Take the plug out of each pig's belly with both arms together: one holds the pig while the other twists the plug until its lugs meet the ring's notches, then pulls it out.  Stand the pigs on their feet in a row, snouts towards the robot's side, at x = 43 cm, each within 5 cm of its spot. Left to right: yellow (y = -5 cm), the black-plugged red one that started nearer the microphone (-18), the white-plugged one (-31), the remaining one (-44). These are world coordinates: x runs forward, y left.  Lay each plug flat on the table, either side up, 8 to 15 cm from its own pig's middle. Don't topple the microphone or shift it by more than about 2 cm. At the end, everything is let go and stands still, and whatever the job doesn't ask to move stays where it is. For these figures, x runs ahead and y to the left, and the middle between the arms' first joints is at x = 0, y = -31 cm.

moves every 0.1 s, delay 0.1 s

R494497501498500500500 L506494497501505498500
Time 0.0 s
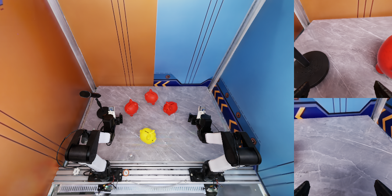C549 R591699378514541590599498485095 L431699379488539591599509509095

R487494501496500499500 L511487494501509495500
R477487503492499498500 L519479490502516492500
R471476506491500497500 L522471488503520489500
R468472506489500496500 L523474488502522488460
R468478501485501494500 L525480487500523488460
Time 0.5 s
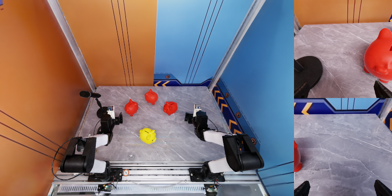C549 R580693380510547588599495491095 L436690377505535593600501494076

R478490496485502495500 L522489489499520490460
R479492494483502494500 L522487489500520490460
R478491494482502493500 L522482490501521489464
R480489496486502494500 L518481492502518491483
R477490496485500493500 L519476493503519490500
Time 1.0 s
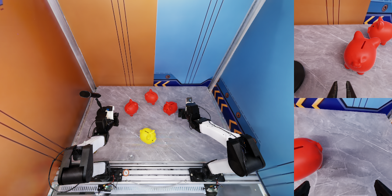C549 R568687382510558580599488496095 L441689373528535589596489474012

R477495493482500492500 L520472494504521489500
R481495495484500493500 L516473495504518491500
R477491495484500493500 L518471493504520490500
R477493493482500492500 L520470491504523489500
R472493495480499491460 L522468489504526488500
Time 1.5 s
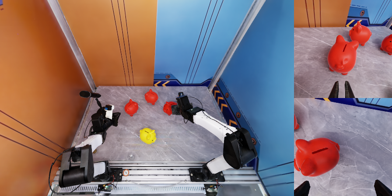C549 R555681383512571569598481503095 L447683371552529580585477453011

R469495493479498490460 L523468488504527488500
R475501490478499489472 L524470486503529488500
R478506488477500489492 L524472485503529488500
R483509487477501489500 L523470484505529489500
R485509486478501490500 L523469483506529490500
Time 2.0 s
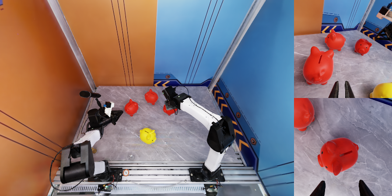C549 R540678386515583553596474513050 L455674367577517561563468429011

R494508485483501492500 L521467483510527493500
R501507483488502494500 L519468485513524496500
R506504484492502496500 L516472487513520497500
R504501490495502497500 L513477489514516499500
R502500494497501498500 L512480490515514500500
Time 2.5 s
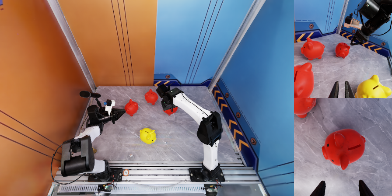C549 R538680383520588542594471516050 L460667364590507543543472414011

R501499496 L511480492515512501500
R500501496 L509481493515510501500
R500501498 L507484496511508501500
L506485496513507502500
L507486496515507502500
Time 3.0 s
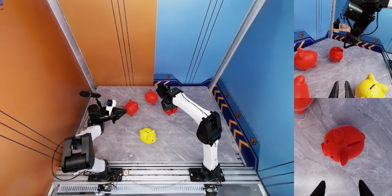C549 R538680382522589540594470516050 L463662362594502533533484407011

L507486496516507503500
L505489497512505502500
L503490497508503502500
L502492499506502501500
L502493499504502501500
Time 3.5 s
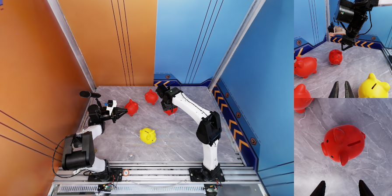C549 R538680382522589540594470516050 L464661361596500529529495404011

L502493499503502501500
L502494499502502500500
L501495500
L501496499
L500498500
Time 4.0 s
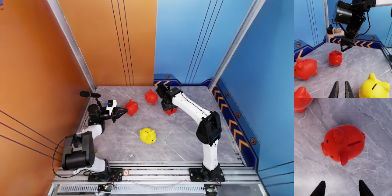C549 R538680382522589540594470516050 L464659360596500528528498404011

hold
hold
hold
hold
hold
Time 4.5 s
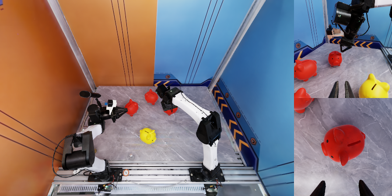C549 R538680382522589540594470516050 L464659361596500527527498404011

R503507504500496500500
R506514508500492500500
R508522509500490500500
R509522509500491501500
R505514509501492502500
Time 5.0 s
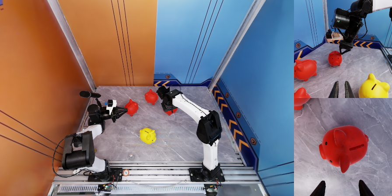C549 R541688384522589539592468522050 L464659361596500527527498404011

R500507509502493503500
R498504507502495503500
R499506504501496503500
R501507502500497503500
R502510500499498502500
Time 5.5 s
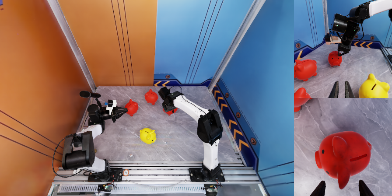C549 R541691388519588543592468525050 L464659361596500527527498404011

R502509500499498502500
R501510500498498502500
R501509499498498501500
R501508498498498501500
R501508497497498501500
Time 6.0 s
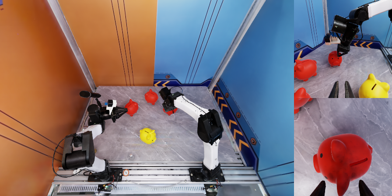C549 R541692389518588545592469525050 L464659361596500527527498404011

R501508496497498501500
R501508495497499501500
R501508495497499501500
R501507496
R501503498
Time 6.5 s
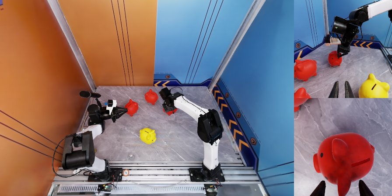C549 R542693388517589543592470526050 L464659361596500527527498404011

hold
hold
hold
R500500499500500500460
R500499500500500500460
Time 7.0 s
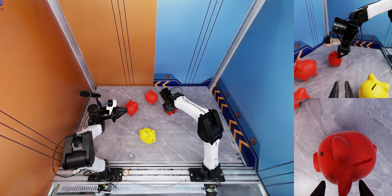C549 R542694388516589542592471527040 L464659361596500527527498404011

R500499500500500500471
R499499499500500500480
R499499499500500500480
R499499499500500500480
R500490496 L504496497
R501480492 L507492494
R499468485501501506490 L512486488
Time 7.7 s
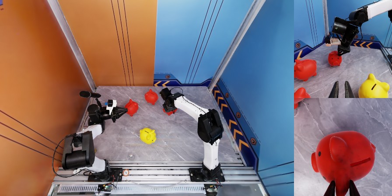C549 R542694388517589542592470527021 L465659360596500527527496404011

R497456480503503512490 L516479483
R492452478506504520490 L520477481
R488456479508506524490 L522480481
R485467482507506527490 L525488488498497500500
R482473487507505529490 L527493494497497500500
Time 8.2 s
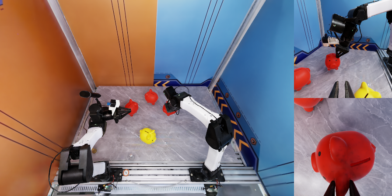C549 R540683379501590543596488524021 L473649353597499524524501403011

R481475490507504530490 L527499502497496500500
R481471493508503532490 L526499507498495500500
R481467496508503533490 L516497508500495500500
R480466497508502533490 L506495507501495500500
R479466497508500533490 L500496507502496500500
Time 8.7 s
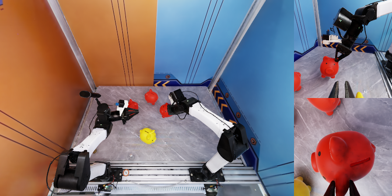C549 R537680372477587544597516520021 L483650352597500524524497403011

R479466497508498533490 L499497505502497500500
R479465497508496533490 L499497504502498500500
R479463497508495534490 L499496503
R478462496509493534490 L499496502
R478460495510491533490 L500497501
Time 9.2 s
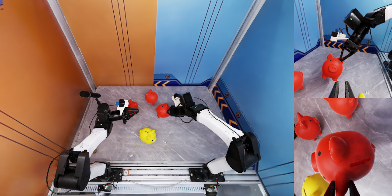C549 R532676367446572544584551521021 L483650353597500526526497404011

R478458495511489532490
R478456494513487532490
R479455492515486531490
R479454490517485530490
R479451489520483529490
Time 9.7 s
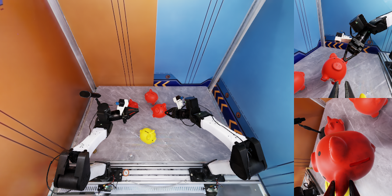C549 R527673363422548539561574530021 L483650353596500527527498404011

R481449489523483528490
R482447487526483526490
R483447485528484524490
R484448484529485522490
R485452484528487519490
